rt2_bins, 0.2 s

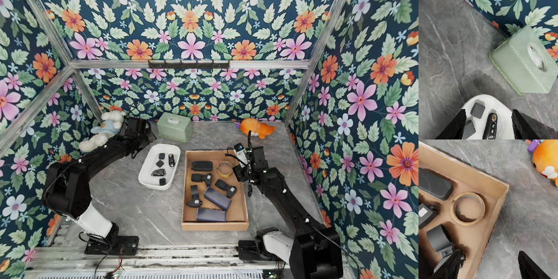R 300 -224 146, 62 16 -77, 44 -88 17, 67. L 443 229 156, 71 2 -70, 44 -79 42, 55. Camera -157 -83 882, 64 1 -77, 3 -100 1

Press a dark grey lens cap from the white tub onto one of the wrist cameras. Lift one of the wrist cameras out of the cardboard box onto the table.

0 123 140 124 118 148 145 87 121 119 122 124 149 136 113
